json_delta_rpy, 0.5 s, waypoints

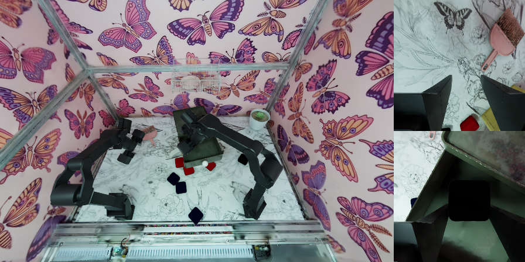R 282 -26 190, 28 24 -93, 67 -75 1, 53. L 307 298 107, 32 -1 -95, 87 -38 30, 45. Camera -133 -50 799, 63 0 -77, -1 -100 -1

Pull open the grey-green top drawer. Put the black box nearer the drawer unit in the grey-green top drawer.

{"right": {"position": {"x": 10.2, "y": -0.6, "z": -19.7}, "rotation": {"roll": -0.1, "pitch": 0.0, "yaw": -0.6}, "grip": 0.79}, "left": {"position": {"x": -0.4, "y": 0.4, "z": -0.4}, "rotation": {"roll": 0.0, "pitch": 0.1, "yaw": 0.3}}}
